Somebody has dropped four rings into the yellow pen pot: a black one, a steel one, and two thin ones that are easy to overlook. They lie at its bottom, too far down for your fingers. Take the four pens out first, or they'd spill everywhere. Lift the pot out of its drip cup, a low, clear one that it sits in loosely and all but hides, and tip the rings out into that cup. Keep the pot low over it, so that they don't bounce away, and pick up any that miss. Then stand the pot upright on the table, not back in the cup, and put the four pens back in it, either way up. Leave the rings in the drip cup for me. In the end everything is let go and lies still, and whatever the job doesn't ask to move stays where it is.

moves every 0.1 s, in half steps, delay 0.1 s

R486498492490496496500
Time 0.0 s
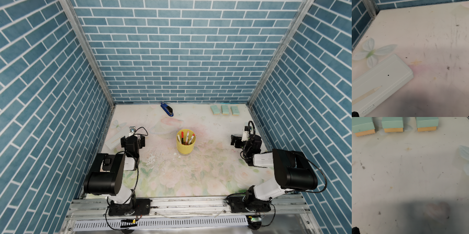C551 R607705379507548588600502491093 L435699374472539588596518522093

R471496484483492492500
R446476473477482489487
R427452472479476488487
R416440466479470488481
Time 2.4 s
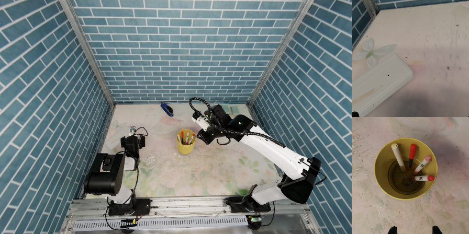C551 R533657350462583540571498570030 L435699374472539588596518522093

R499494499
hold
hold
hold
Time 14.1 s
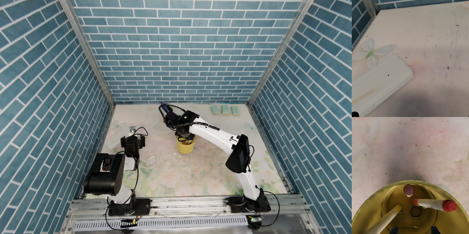C551 R519680365519589542594496466027 L435699374472539588596518522093

R499478510511504503500
R499478510511504503500
R499478510510504504500
R497480509510502504500
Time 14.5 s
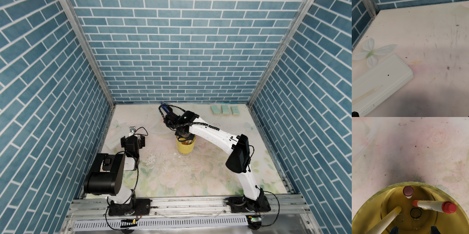C551 R520680366520588543594496465027 L435699374472539588596518522093

R497482506507502504500
R497482503504500504500
R499484499
R499486499
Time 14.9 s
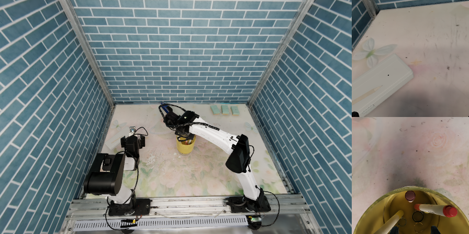C551 R519679367520587545593498464027 L435699374472539588596518522093

R500490497
R500494497
hold
hold
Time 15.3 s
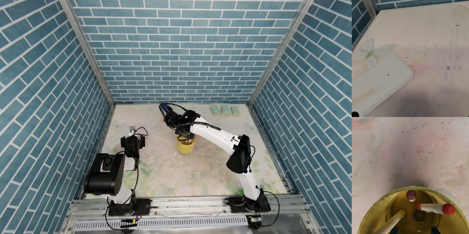C551 R519677367518587546593499464027 L435699374472539588596518522093

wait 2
R496524513501496501500
R493546527502490504500
R502564532500492500500
R509572534497494497500
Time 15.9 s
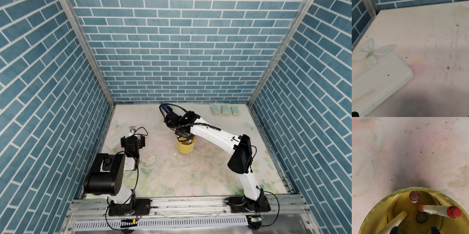C551 R519680367517587547594500466027 L435699374472539588596518522093

R511560532
R510552527
R507542518
R506534511
